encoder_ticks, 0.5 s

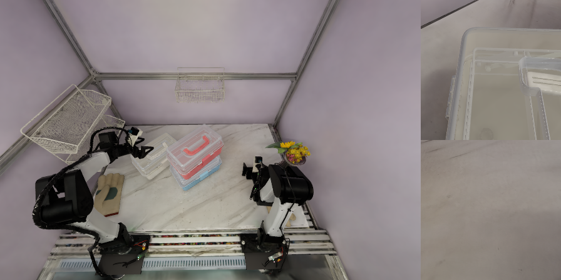R joints -6 110 16 74 -5 -2, 381 -323 32, 94 0 -34, 0 -100 0, 91. L joints 13 98 63 -10 48 35, 445 282 157, 64 -61 -47, -68 -73 1, 87. Camera -55 -61 801, 63 -1 -77, -1 -100 1
1977,3297,2232,2885,1990,2023,91,2198,3166,2765,1938,2590,2450,87

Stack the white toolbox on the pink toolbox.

1981,3297,2231,2885,1989,2022,92,2195,3202,2726,2012,2594,2455,89
